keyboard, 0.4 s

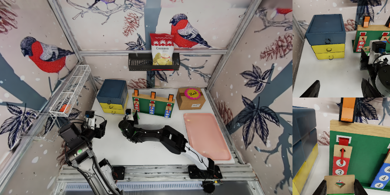R -101 755 492, 14 8 99, 99 -10 -13, 42. L -263 595 324, 18 42 89, 98 0 -20, 59. Camera 899, -1 77 64, 100 1 0

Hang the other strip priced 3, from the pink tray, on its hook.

R> w1 x5 L> d1
